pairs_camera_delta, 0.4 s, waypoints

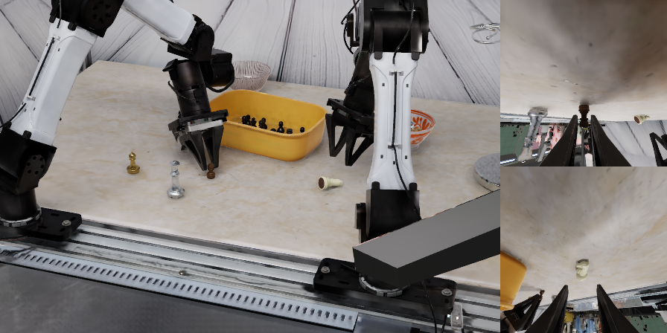R 170 -23 1465, -28 92 28, 54 39 -74, 42. L -77 -8 1505, 24 97 -2, 89 -21 41, 17. Camera 731, 0 -88 -47

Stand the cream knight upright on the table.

R: position x=-7 y=+31 z=+14 rotation rx=-0.2 ry=+1.9 rz=+1.4 grip=-1 | L: position x=-14 y=-15 z=+3 rotation rx=+1.4 ry=+1.5 rz=+2.4 grip=+27
